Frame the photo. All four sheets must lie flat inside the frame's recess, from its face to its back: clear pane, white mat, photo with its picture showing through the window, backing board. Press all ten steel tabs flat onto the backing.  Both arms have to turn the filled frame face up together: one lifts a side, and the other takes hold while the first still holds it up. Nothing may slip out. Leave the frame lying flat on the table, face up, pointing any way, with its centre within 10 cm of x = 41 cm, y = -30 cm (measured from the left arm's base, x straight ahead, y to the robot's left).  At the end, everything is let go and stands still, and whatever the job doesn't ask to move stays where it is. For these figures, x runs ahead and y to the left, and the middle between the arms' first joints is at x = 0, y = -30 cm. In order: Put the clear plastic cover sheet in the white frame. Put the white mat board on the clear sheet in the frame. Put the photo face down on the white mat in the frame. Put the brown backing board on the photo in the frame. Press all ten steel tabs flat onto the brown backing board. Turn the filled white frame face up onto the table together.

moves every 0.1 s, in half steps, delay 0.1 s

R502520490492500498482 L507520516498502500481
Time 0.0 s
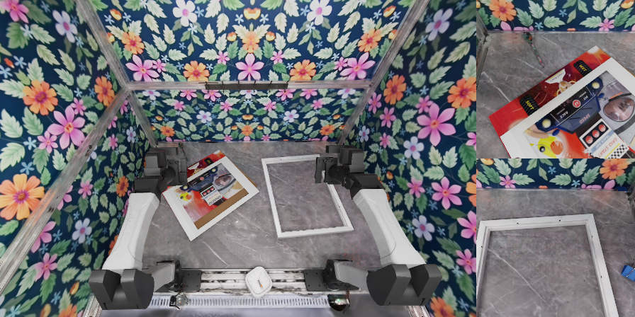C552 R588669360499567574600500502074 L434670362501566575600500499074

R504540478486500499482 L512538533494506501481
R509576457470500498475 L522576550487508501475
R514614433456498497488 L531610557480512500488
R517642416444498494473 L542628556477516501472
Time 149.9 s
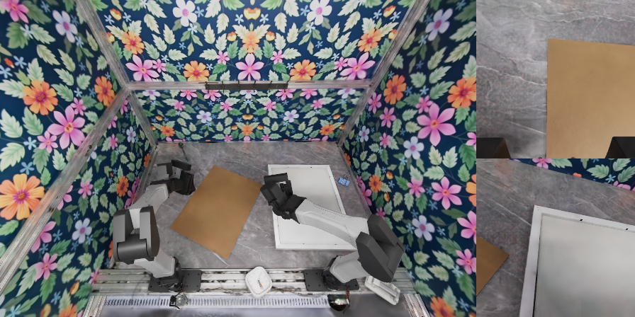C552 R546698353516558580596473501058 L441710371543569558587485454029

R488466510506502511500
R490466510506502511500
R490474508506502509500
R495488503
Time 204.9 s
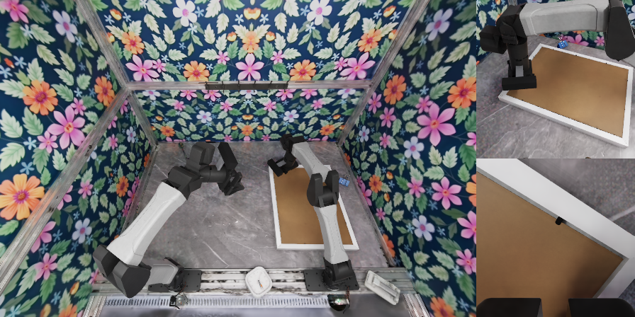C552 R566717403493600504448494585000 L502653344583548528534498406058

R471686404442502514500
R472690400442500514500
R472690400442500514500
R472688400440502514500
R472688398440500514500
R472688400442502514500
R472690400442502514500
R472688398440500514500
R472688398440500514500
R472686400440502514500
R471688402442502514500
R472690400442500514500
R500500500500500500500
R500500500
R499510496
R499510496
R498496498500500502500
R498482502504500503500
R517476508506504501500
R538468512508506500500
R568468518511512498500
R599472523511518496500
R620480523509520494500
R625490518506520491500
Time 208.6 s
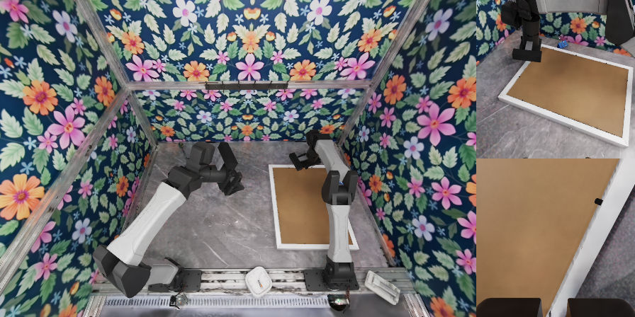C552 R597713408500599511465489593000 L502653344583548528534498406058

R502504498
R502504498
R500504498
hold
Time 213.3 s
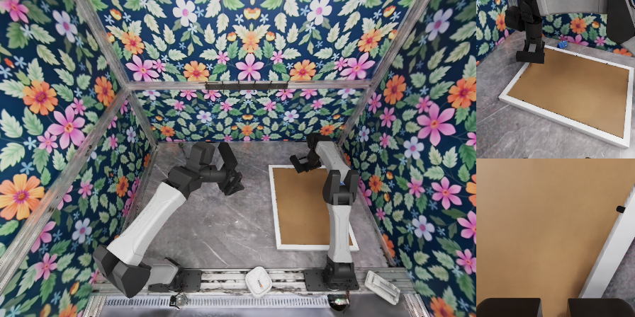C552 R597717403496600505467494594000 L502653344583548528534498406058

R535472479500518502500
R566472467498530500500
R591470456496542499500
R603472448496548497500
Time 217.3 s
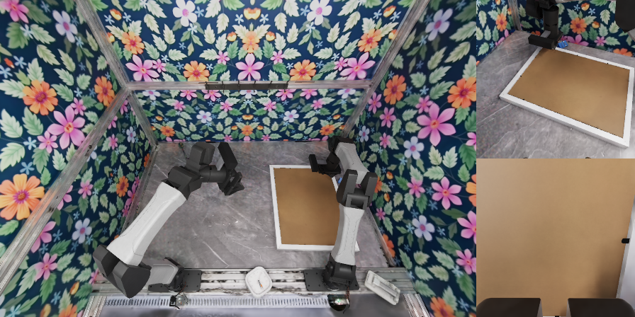C552 R619715391499600499502501600000 L502653344583548529534498406058

R349648452467502581500
R280678436458504616500
R286680437459504610500
R295680437457500599500
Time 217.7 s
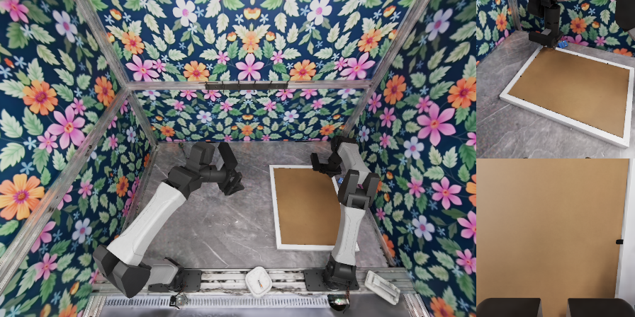C552 R617716391487599501504500600000 L502653344583548529534498406058

R382656441460498553500
R451646443461496519500
R453648441460496516500
R449648438459494518500
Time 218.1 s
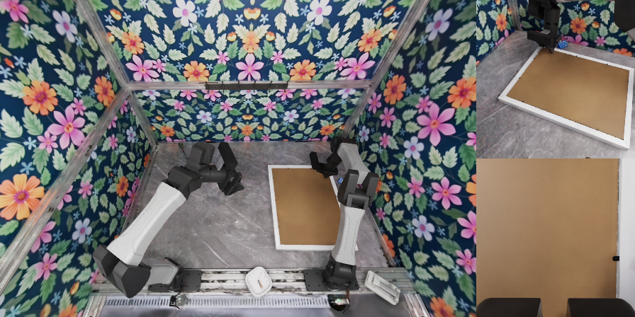C552 R613716391478597502504499600000 L502653344583548529534498406058

R449648438459496518500
R449648438459496518500
R449648438459496518500
R449648438459496518500
R449648438459496520500
R449648438459496520500
R449648438459496520500
R449648438459496520500
R449650438459496520500
R450650436459496520500
R450650436459496520500
R449648438459496520500
R500500500500500500500
hold
R496508497
R497510495
R498496500500500500500
R498482502504500499500
R506474491502516498500
R512468480501532496500
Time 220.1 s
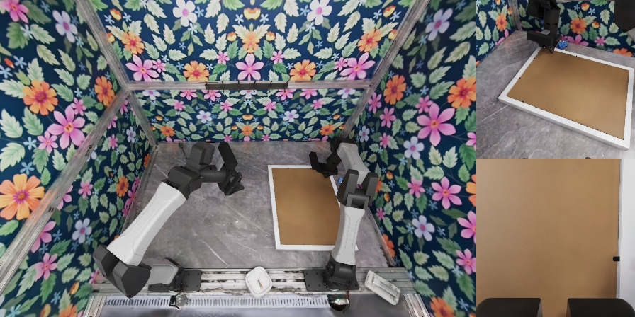C552 R613716391479598502505499600000 L502653344583548529534498406058

R518470463495556495500
R524480452491572492500
R530490445489584492500
R533496437486590491500
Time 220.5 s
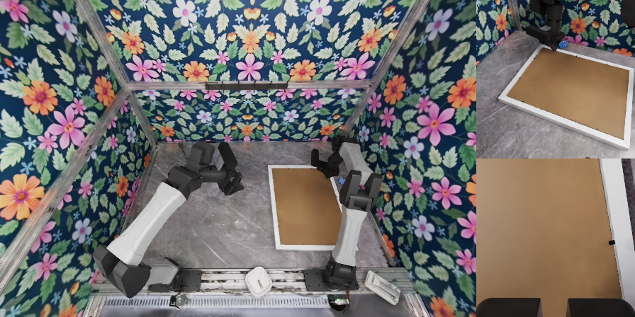C552 R614712387480598504527501596000 L502653344583548529534498406058

R529496437486592491500
R525494440488592489500
R518492442490594490500
R516492444492594490500
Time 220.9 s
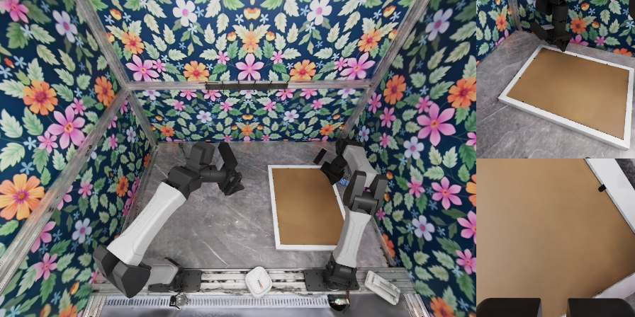C552 R617713378486599503565507576000 L502653344583548529534498406058

R513492446494594491500
R511494447494594489500
R507496448494594489500
R506500452494596489500
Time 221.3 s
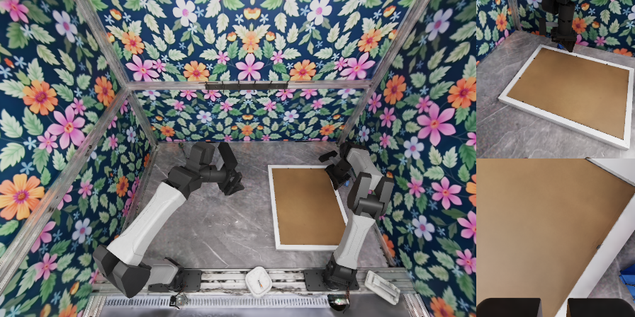C552 R619712370492600504591506540000 L502653344583548529534498406058

R504506462494576491500
R505512475495556493500
R505510485497534495500
R506504491499520496500
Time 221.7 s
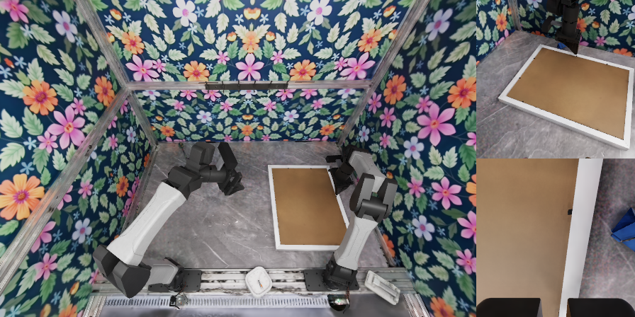C552 R619713365497600502600503507000 L502653344583548529534498406058

R508502493499512496500
R507502495499508496500
R507502495501506496500
R507502495
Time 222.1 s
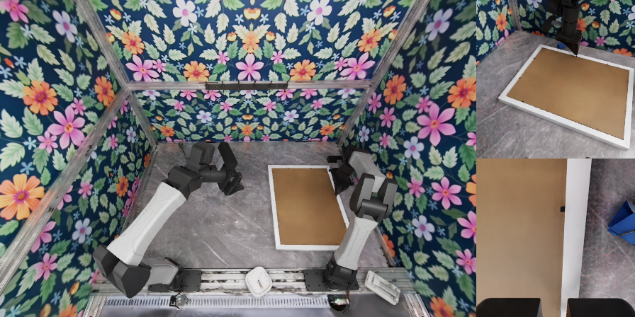C552 R619713364497600502600503501000 L502653344583548529534498406058

R507500495
R507498497
R504496501
hold
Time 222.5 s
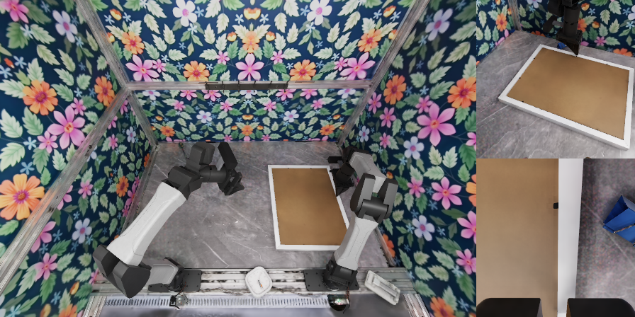C552 R620713364499600501600501500000 L502653344583548529534498406058

hold
hold
hold
R498504500
R498506498498500502500
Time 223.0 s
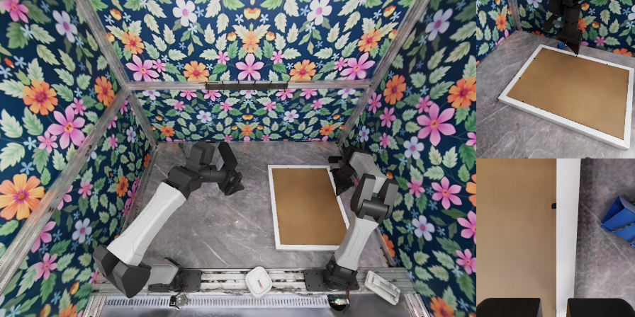C552 R620713364499600502600501499000 L502653344583548529534498406058

R498510498
R498512498495500503500
R497518495493500503500
R497522495491500502500
R497528493489500504500
R496534491489500504500
R472558486484500517500
R447580479479502530500
R395596474476506556500
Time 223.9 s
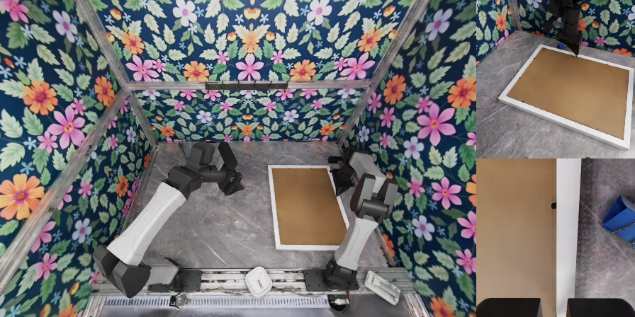C552 R620714363498600501600502499000 L502653344583548529534498406058

R500500500500500500500
R500500500500500500500
R496504499
R494504501
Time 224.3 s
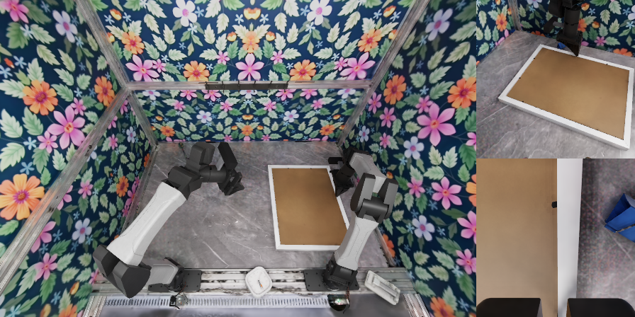C552 R620715363497600501600503498000 L502653344583548529534498406058

R473540490491500512500
R453576480483500525500
R389590475478506557500
R326602472473512588500
R328604472474512586500
R334604472473510582500
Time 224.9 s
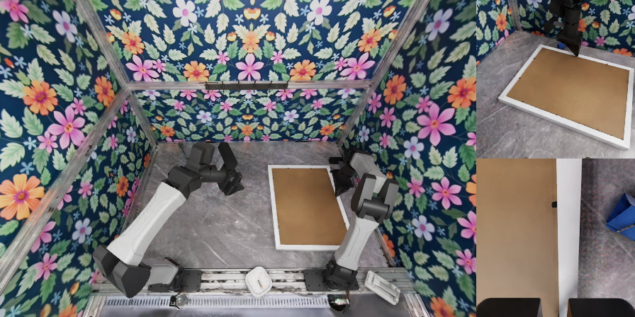C552 R617716363491600503600509496000 L502653344583548529534498406058

R415594466471500539500
R500500500500500500500
R500500500500500500500
R496504499
R494504501
R495490503504498501500
R496476507509498498500
R501468516511482496500
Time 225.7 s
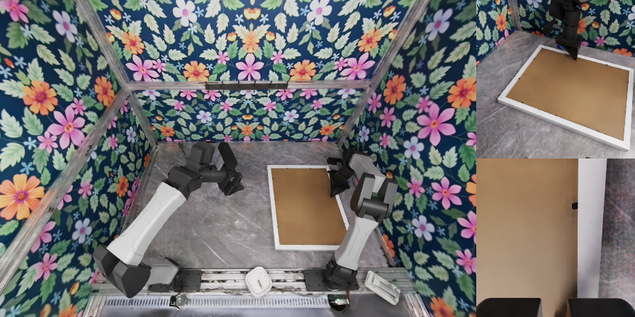C552 R614716363486599503599515495000 L502653344583548529534498406058

R507468526512464492500
R515478536510440490500
R518482549511422488500
R516492559509410488500
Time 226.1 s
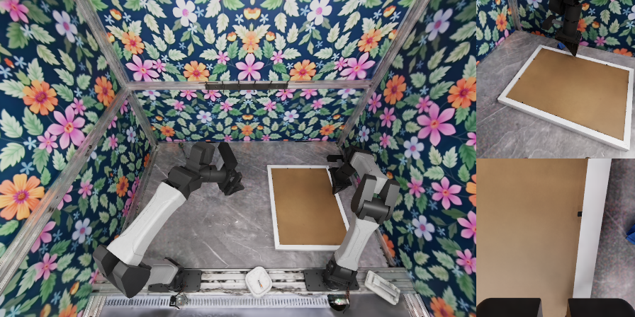C552 R616711366488599507599511510000 L502653344583548529534498406058

R516506559505404487500
R513520558499400485500
R511522557497400485500
R507520563497398485500
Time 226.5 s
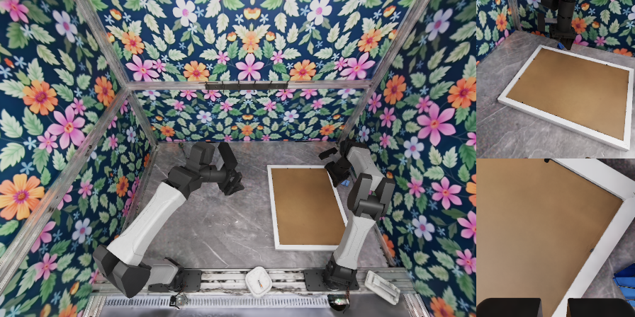C552 R618709374491599508586503551000 L502653344583548529534498406058

R507518567499398487500
R502518568497398487500
R498520569497400487500
R490522569497398487500
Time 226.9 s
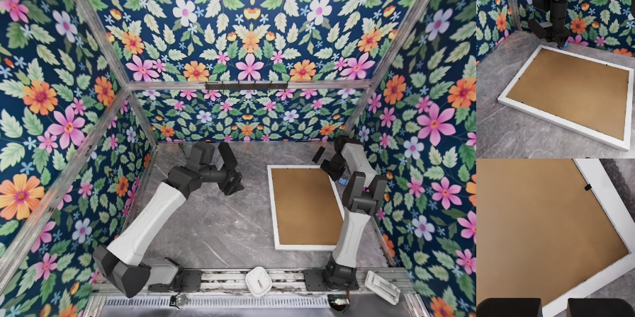C552 R618708382495600506554498584000 L502653344583548529534498406058

R485524570494398489500
R485530554492418490500
R487538542491438494500
R489536524491460496500
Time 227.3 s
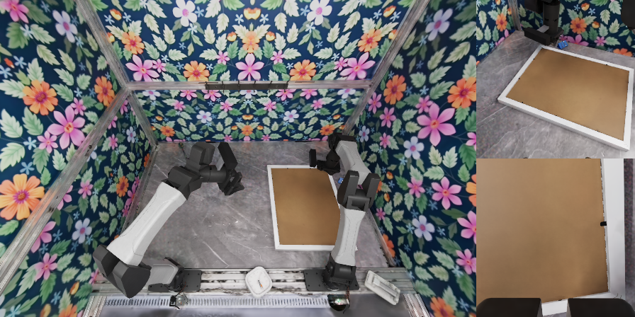C552 R616709390498600504514496599000 L502653344583548529534498406058

R492532517492476498500
R491526512494484499500
R490524510494488499500
R490524510494490501500
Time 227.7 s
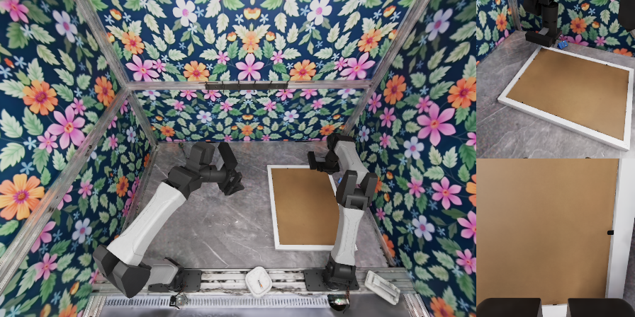C552 R617710392499600503504497600000 L502653344583548529534498406058

R488524510494492501500
R488522508496494501500
R493514503
R498504502
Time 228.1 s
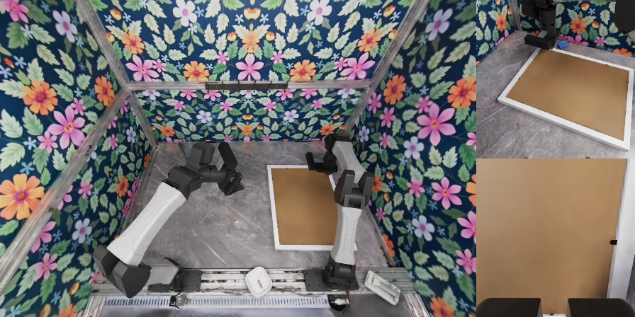C552 R615713393498600500501500600000 L502653344583548529534498406058

hold
hold
R509500498499500496500
R515500495496500491500
R513504495496500491500
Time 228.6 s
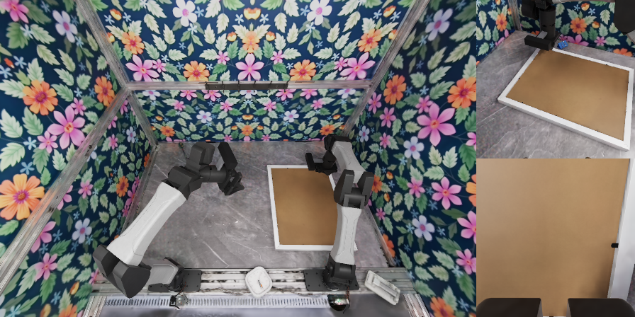C552 R615713393499600500500500600000 L502653344583548529534498406058

R511510494495502495500
R506516493495502497500
R503520495494500499500
R504520493494502499500
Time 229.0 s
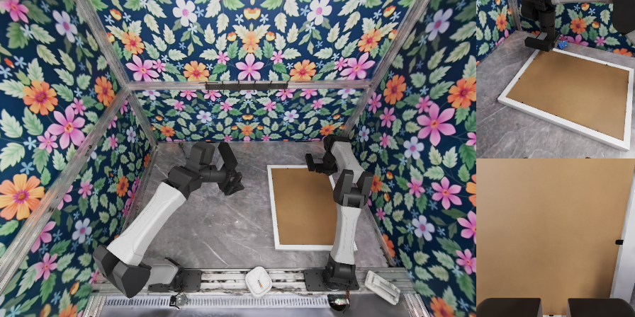C552 R616714393502600498500502600000 L502653344583548529534498406058

R502522492494502501500
R502526490492502500500
R502534488490502500500
R470578467478502518500
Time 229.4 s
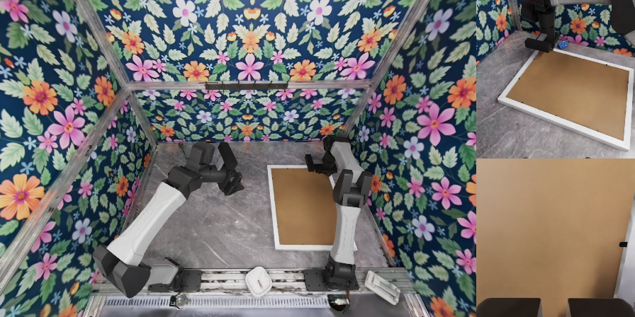C552 R616715393502600497500503600000 L502653344583548529534498406058

R440624445468504536500
R413658427456506552500
R387690405448510565500
R500500500500500500500
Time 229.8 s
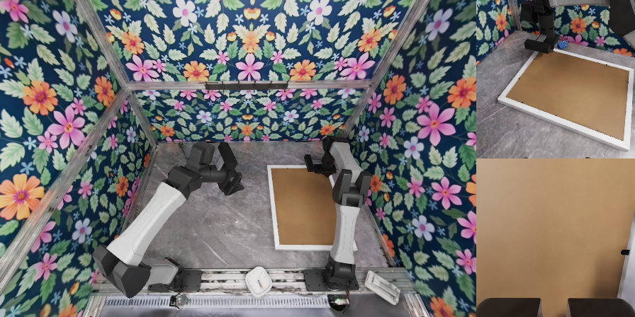C552 R615717392499600496499504600000 L502653344583548529534498406058

R500500500500500500500
R502498500
hold
hold
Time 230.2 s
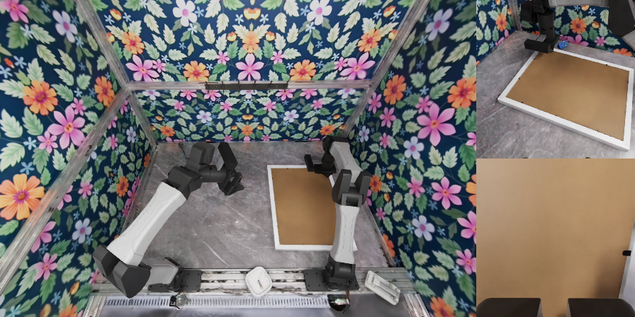C552 R615716393499600495499505600000 L502653344583548529534498406058

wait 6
R500486502504500501500
R499474506506500499500
R505466495508518500500
R511460484510534500500
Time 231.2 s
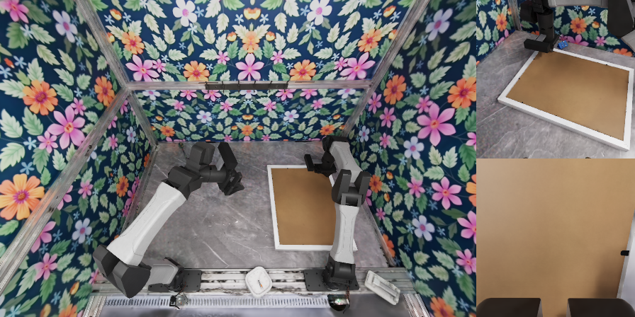C552 R615716393499600495499505600000 L502653344583548529534498406058

R515462466510560500500
R519462447510578500500
R521462439510590500500
R515464436508596500500
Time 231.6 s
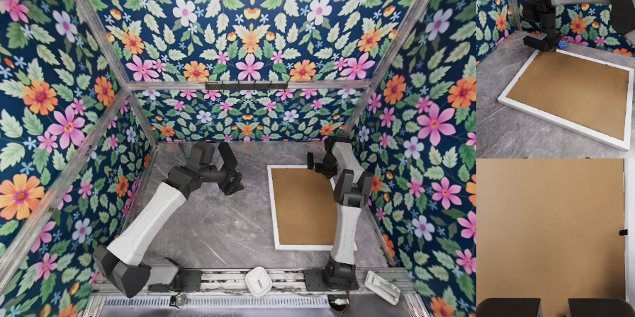C552 R617716388498600496523504597000 L502653344583548529534498406058

R509468437508598500500
R503472437508598500500
R499472436508598502500
R497472438508598502500
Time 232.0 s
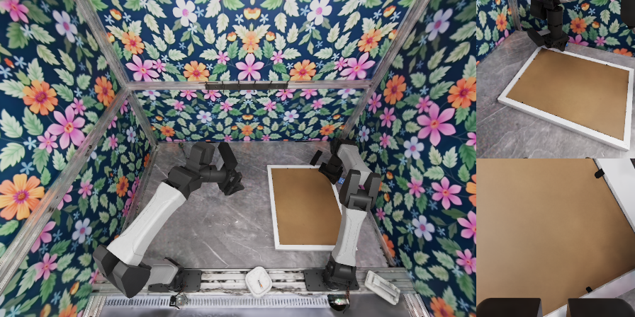C552 R620715380498600498563503578000 L502653344583548529534498406058

R494472442510600502500
R489474443510600502500
R485476446510600502500
R482480447508598502500
